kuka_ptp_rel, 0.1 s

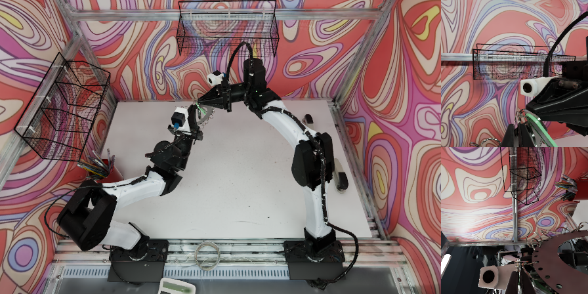R joints 27 121 112 4 -78 87, 385 74 366, -26 97 -3, -2 -3 -100, 2. L joints -37 79 37 65 -21 10, 360 105 352, 91 -24 34, -25 -97 -1, 4. Camera -184 -1 937, 56 2 -83, 1 -100 -2

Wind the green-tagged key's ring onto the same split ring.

R: PTP_REL {A1 -0.03, A2 -0.25, A3 1.73, A4 -5.57, A5 1.13, A6 -3.37}
R: GRIP(0.0)
L: PTP_REL {A1 -0.03, A2 0.61, A3 -0.09, A4 1.40, A5 0.10, A6 0.18}
L: GRIP(0.0)
